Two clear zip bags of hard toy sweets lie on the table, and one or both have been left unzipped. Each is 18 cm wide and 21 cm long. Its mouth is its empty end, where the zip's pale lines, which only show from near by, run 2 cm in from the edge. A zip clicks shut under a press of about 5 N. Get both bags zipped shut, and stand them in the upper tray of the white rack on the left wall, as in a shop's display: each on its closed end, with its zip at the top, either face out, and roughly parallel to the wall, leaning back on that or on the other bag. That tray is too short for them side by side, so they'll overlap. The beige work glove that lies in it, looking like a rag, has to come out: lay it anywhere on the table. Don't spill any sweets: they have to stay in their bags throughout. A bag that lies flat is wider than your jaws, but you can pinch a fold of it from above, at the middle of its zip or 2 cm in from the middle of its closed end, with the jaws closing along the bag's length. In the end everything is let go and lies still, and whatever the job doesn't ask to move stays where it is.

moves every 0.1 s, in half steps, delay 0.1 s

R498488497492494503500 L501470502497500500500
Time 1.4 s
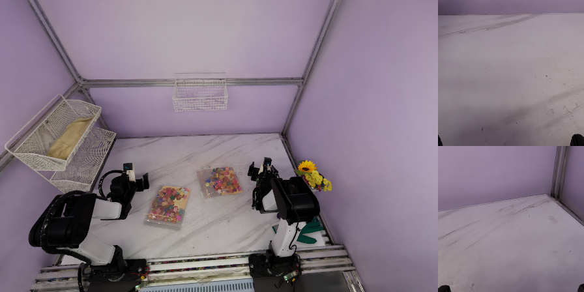C548 R561687391519517597598503480092 L400694377488539591599504511092

R495476494483490508500 L501440502495498497500
R494460492479486512500 L502408506495498497500
R492460496486488511500 L503418510
R489474499480486511500 L502438496492498496500
R486492496472484512500 L501458479483496495500
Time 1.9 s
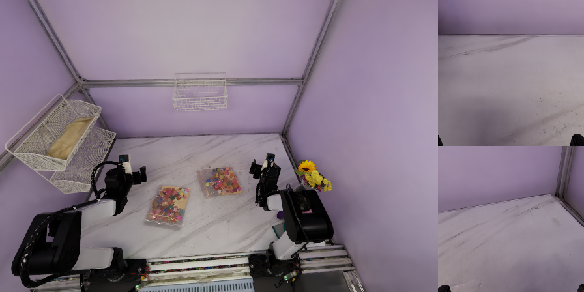C548 R560680390513525596599506485092 L400680378489538592599502511092

R488482491468482515500 L499438473485494494500
R489472493479486512500 L498434484493494498500
R485472491479484512500 L495432481495494497500
R484482487474484513500 L494442469490492497500
R484476487471482515500 L493428462490492497500
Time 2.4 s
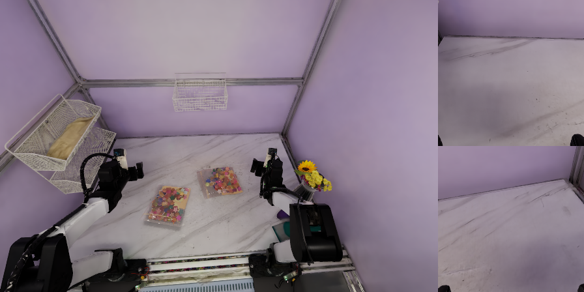C548 R559677389502541591599510493092 L400669374488544589599501513092

R490470490480486513500 L493432472496492498500
R486466488480486513500 L491432469496490498500
R484472482476484514500 L490438462493490498500
R484464482474482515500 L487426454493488498500
R486464486482486512500 L490432465496490498500
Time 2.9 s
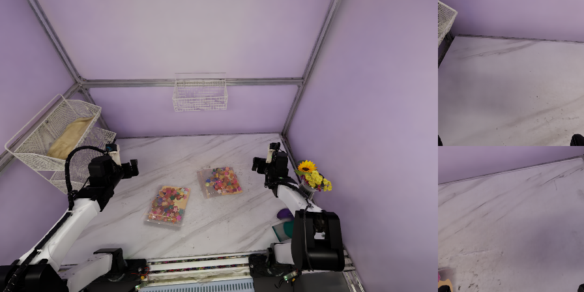C548 R559673388492554584599517499092 L399656369484546587598500518092

R484464482482484512500 L486430466496488498500
R483470478479482512500 L483436462493484498500
R481460479477480513500 L478424456492482499500
R486466486482484509500 L481434464497484500500
R484476482479482509500 L476434460498482501500
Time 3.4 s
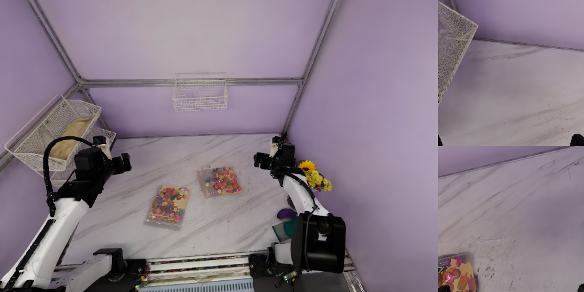C548 R557665386482561577597524504092 L397641364478547585597500525092

R483488478473480511500 L472438458498478501500
R483484478470480514500 L467424455498476501500
R484484480477484510500 L473432465501480502500
R481482476477482513500 L470436465502478503500
R482484474474480513500 L464442464501476504500
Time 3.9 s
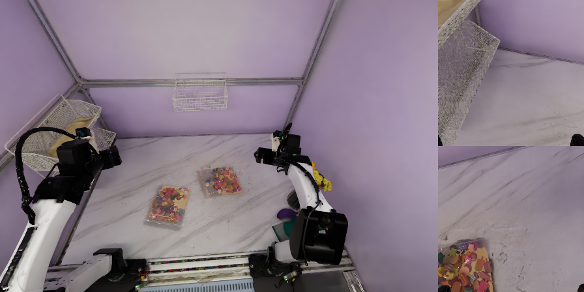C548 R556662384472569566595530508092 L393629358469546583594500534092

R483476478471478515500 L459428461504472505500
R484480480479482512500 L467438468505476503500
R479484473479482512500 L466440470508476504500
R479488471477484513500 L466450473505476503500
R481484476479484512500 L467446475507476505500
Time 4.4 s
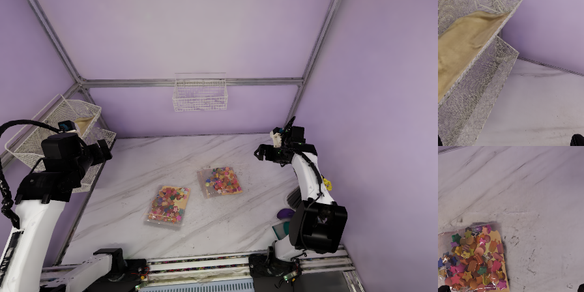C548 R554658382462575554592538512092 L388618354459543580589501545092

R487484480480486511500 L469444476508478504500
R485486478485488510500 L471452477508480504500
R487488480486488508500 L475460479507482502500
R488490482491490507500 L481474482504486502500
R488486484489490509500 L484482487504490502500
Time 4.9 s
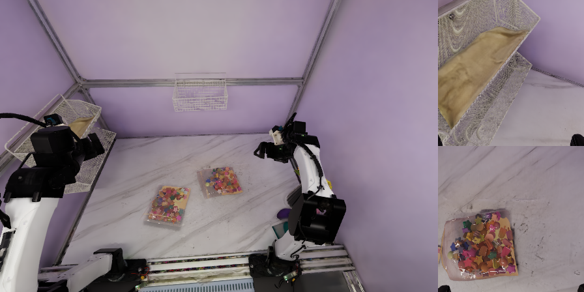C548 R553656381457578546590542514092 L385610352451540578585501553092

R488484484486488511500 L489486489503492500500
R486478486483488511500 L490486490503494500500
R486480483482486512500 L490486490503494500500
R484482477480486513500 L490486490504494502500
R486486476483488511500 L493486491504496502500
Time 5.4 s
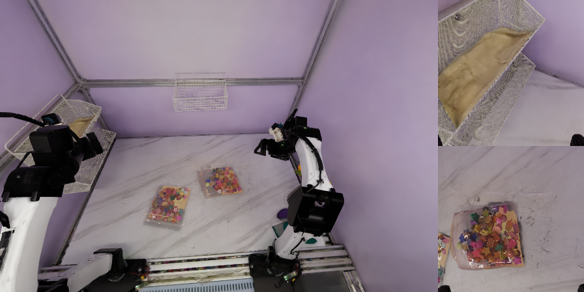C548 R553653380452579538588546515092 L384610351450540577584501555092

R487492477487492510500 L495490494
R487494480491494507500 L498492494
R489494486493494508500 L499494496
R490492490497496505500 L500496497
R492494493498496507500
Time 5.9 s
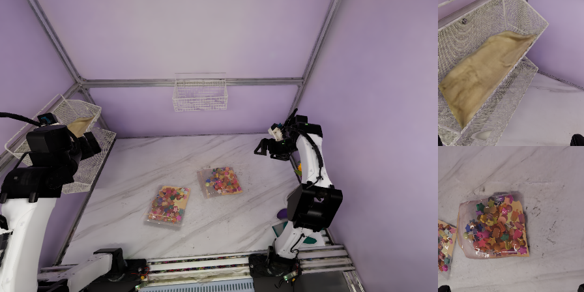C548 R552652378450580532586548515092 L383609351448539576583501556092

R493496495
R495496497
R497498500
hold
hold
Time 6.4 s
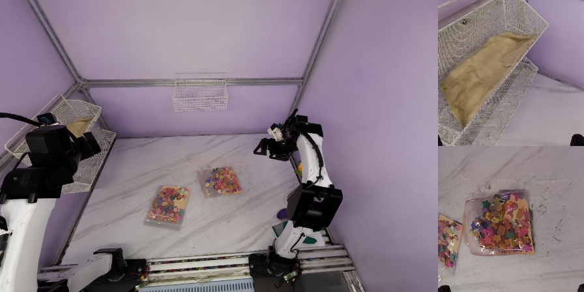C548 R551652377447579531585551516092 L383609350448539576583501556092

hold
hold
hold
L476506519493502495479
L453510534487504490479
L437516550480508488489
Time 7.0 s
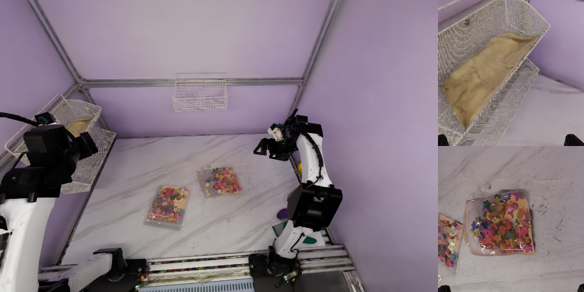C548 R551652377447579531585551516092 L378607351446539575581499559072

L468524546481516489500
L474536551477522487479
L470532546476522486479
L451520551476518486489
L469524542480516488500
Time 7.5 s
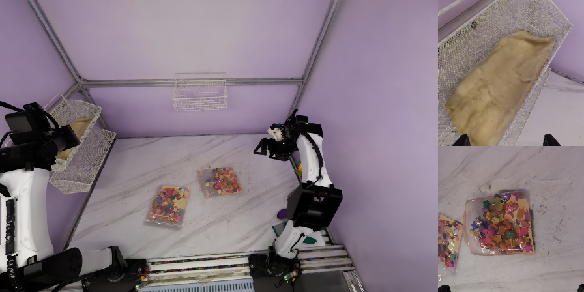C548 R551652377447579531585551516092 L365609361451551571582500557052

L475540543476518486483
L473546540474518483483
L455540546474516483491
L456564550471512482500
L468584546468510479500
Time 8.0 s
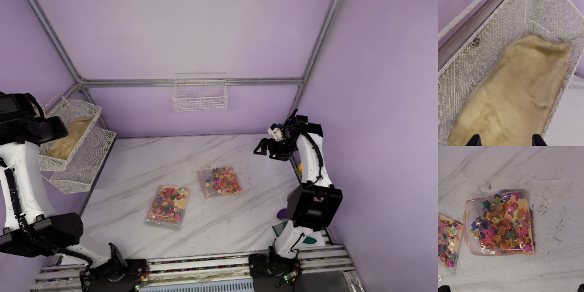C548 R551652378447579531585551516092 L354612370457562566584500554035

L477590539468508479500
L487568526476506483500
L494560515482506486500
L501556507486506488500
L500554510488504491500
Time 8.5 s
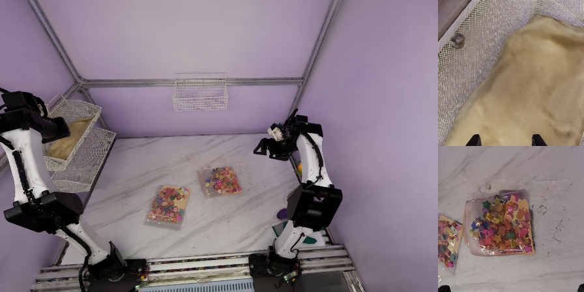C548 R551652378447579531585551516092 L350622376464572559585500552035

L499554511488504491500
L498548514492504493500
L497540515496504495500
L497542515495504497500
L497532512498504497500
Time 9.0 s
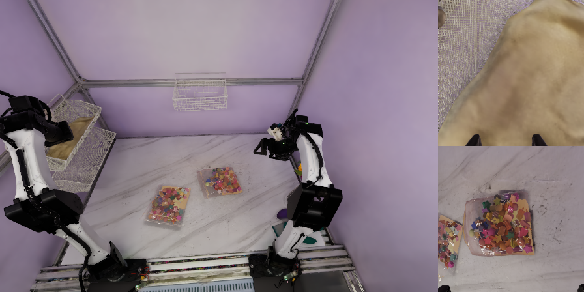C548 R551652378447579531585551516092 L349630376466576555585500552035

L499528508
L501532507496504495500
L502534503493504495500
L502532503493504495500
L504532502492504493500
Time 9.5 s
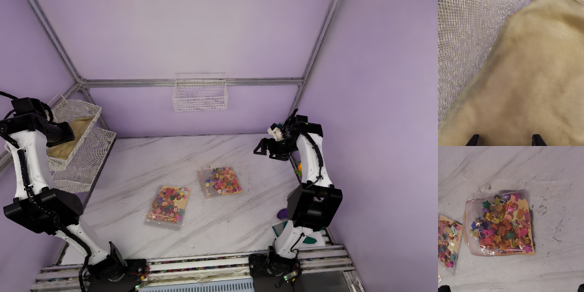C548 R551652378447579531585551516092 L348630378465575557585500552035

L504532499492502493500
L504532499492502493500
L504532499492502493500
L504532499492502493500
L505530496491502495500
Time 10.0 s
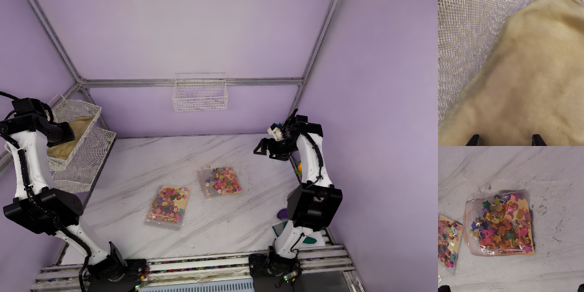C548 R551652378447579531585551516092 L348631378465574557586500552035

L505528496491502495500
L505528496491502495500
L505526496491500495500
L503526495491500495500
L503526495491500495500
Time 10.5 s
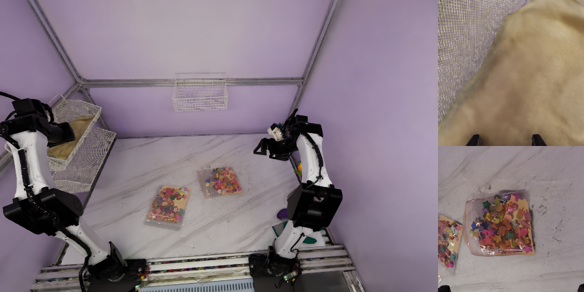C548 R551652378447579531585551516092 L348631378466574558586500551035

L503526495491500495500
L503524495491500495500
L503524495491500495500
L503524495492500493500
L503524495492500493500
L503524495492500493500
L503524495491500495500
L503524495491500495500
L503524495491500495466
L503524495491500495466
L506526495491500495484
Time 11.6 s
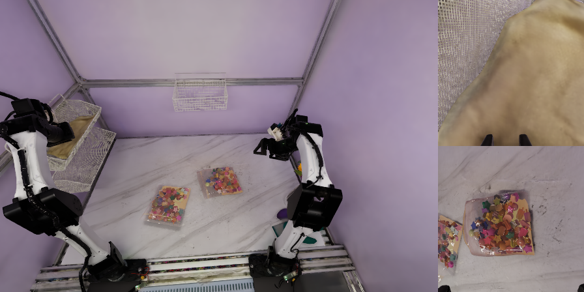C548 R551652378447579531585551516092 L348631379467573559586499550009

L502524493489498496492
L504524492489498496492
L504522492491498495492
L509478488498500501492
L516434485508500507492
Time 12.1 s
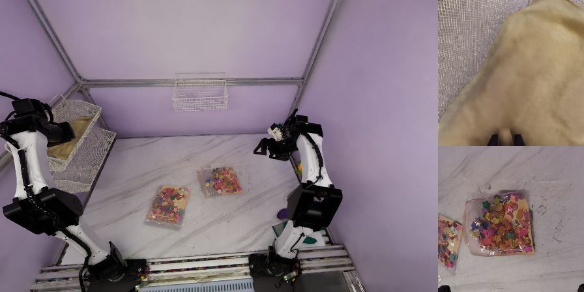C548 R551652378447579531585551516092 L348631379467574559586499550009

L528392480521502514492
L538354477535504521492
L528360488539504523492
L533330490550506527492
L524342491548504526492
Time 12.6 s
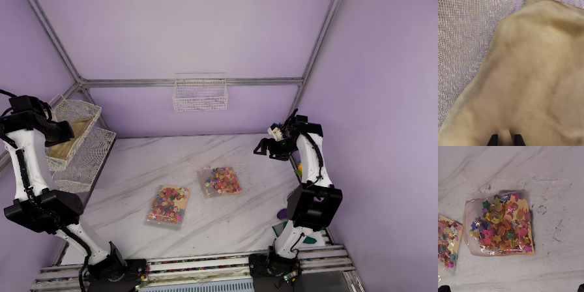C548 R551652378447579531585551516092 L352626376468575558587499550009

L518356494544502524492
L523344494550504527492
L520352497547504527492
L519358498545502525492
L516350498548502526492
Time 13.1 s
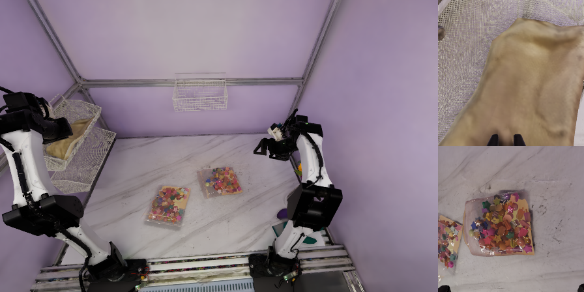C548 R551652378447579531585551516092 L354621375466571562588499548009

L516346498550502527492
L515352496550502527492
L515360496547502524492
L510366497544502524492
L507374499543502522492
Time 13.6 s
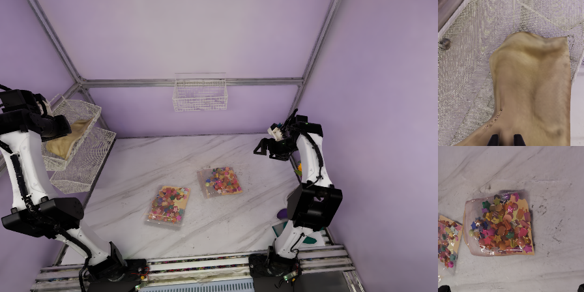C548 R551652378447579531585551516092 L355617375465568565588499548009

L507378502543502522492
L506380501540500522492
L506384501539500520492
L502404503534500517492
L499440508524500511492
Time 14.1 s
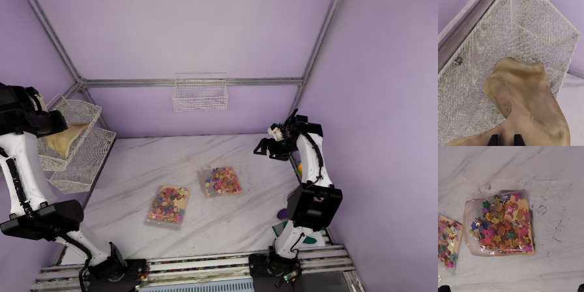C548 R551652378447579531585551516092 L357605373462557573588499547009

L494474515513500507492
L491498520
L491510517
L493512511
L496510508
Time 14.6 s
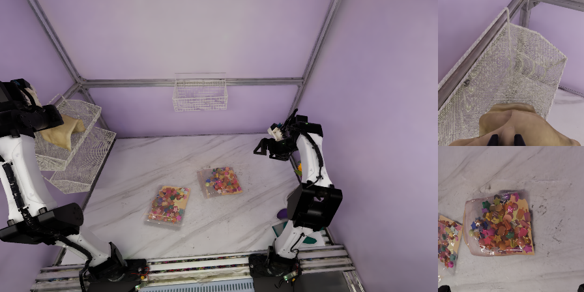C548 R551652378447579531585551516092 L356600374460550577588500547009

L497510505
L498510504
L497508502
L498508501
L498504501
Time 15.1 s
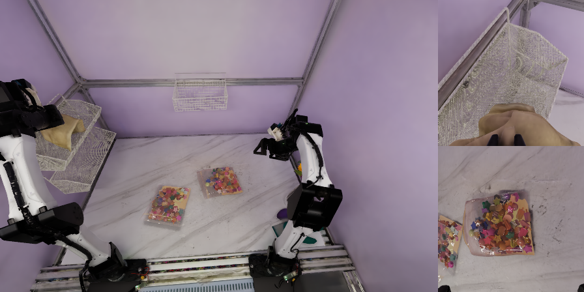C548 R551652378447579531585551516092 L356601375460551576588500547009

hold
hold
hold
L502498496
L502496496
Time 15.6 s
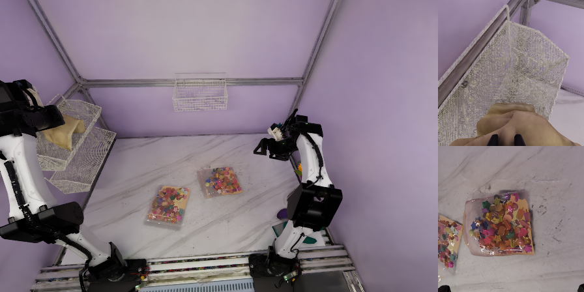C548 R551652378447579531585551516092 L356602375460551576588499547009

L502496496
L502498496
L502498496
L502498496
L502498496
L537468501508510504492
L572436507517518509492
L594428515520524509492
L595432514522526508492
L586440511521522507492
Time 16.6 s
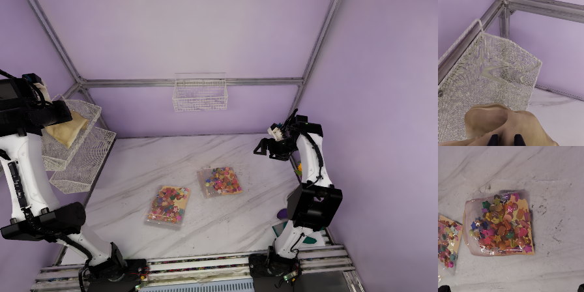C548 R551652378447579531585551516092 L368595379468546583593500536009

L573472521511520504492
L564500536504520502492
L554524546497518500492
L533524538497510500492
L525542544493510498492
